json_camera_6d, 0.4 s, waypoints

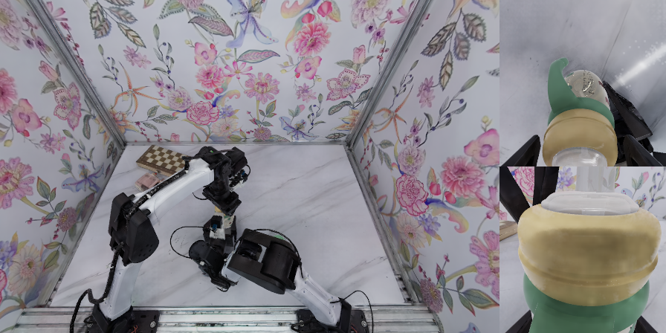R -93 192 825, 15 -70 70, 99 11 -11, 70. L -92 139 772, 0 64 77, 74 51 -43, 73. Camera 798, 0 -64 -77
{"right": {"position": [-0.093, 0.192, 0.825], "rotation": [-0.003, -0.710, -0.704, 0.988, 0.106, -0.112], "gripper": 0.070}, "left": {"position": [-0.092, 0.139, 0.772], "rotation": [0.668, -0.576, 0.472, 0.744, 0.513, -0.428], "gripper": 0.073}}

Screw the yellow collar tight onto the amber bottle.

{"right": {"position": [-0.092, 0.192, 0.824], "rotation": [-0.012, -0.708, -0.706, 0.986, 0.108, -0.125], "gripper": 0.059}, "left": {"position": [-0.092, 0.139, 0.769], "rotation": [0.521, -0.650, 0.553, 0.854, 0.399, -0.335], "gripper": 0.073}}
